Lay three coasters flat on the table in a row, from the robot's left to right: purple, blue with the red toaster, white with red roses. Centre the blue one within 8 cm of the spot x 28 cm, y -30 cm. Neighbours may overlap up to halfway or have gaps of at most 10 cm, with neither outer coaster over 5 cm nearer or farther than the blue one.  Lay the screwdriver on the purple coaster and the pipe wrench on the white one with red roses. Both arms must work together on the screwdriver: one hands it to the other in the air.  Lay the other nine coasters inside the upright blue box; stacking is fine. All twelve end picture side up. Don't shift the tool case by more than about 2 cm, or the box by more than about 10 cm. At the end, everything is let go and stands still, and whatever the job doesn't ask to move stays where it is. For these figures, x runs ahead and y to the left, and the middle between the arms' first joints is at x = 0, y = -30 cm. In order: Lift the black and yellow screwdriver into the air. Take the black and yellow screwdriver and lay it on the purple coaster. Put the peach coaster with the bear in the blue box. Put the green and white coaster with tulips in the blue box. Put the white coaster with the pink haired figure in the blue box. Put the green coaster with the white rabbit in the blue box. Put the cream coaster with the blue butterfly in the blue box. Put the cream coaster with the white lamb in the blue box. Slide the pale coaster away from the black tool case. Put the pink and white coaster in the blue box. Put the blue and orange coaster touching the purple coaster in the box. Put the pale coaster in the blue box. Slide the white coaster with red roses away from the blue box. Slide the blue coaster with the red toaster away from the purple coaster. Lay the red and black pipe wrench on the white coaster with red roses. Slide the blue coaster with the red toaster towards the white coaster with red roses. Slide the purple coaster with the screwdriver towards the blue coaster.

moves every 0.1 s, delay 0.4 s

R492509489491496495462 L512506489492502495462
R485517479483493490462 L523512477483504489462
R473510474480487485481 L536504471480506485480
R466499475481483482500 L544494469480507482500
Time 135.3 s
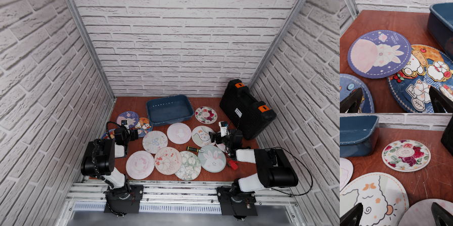C551 R583703373474548584596504527096 L433708376496549587600497507096

R463493475482481480500 L550486470480508480500
R463494472481480479500 L552482469479508478500
R463495468479479477500 L556479466477509476500
R462494465478477476500 L560477462476510474500
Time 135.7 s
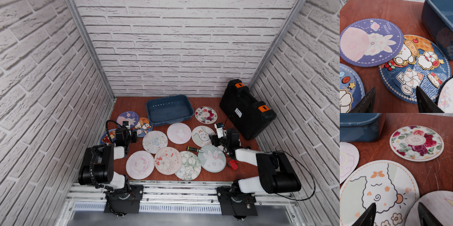C551 R575705368471562573593499537059 L441708370505560580599488503058

R465495464477474474500 L566471460475511472500
R469502462475471473500 L570466459474511470500
R481510461473469470500 L572461460475512470500
R489514461472467469500 L571458460476512470500
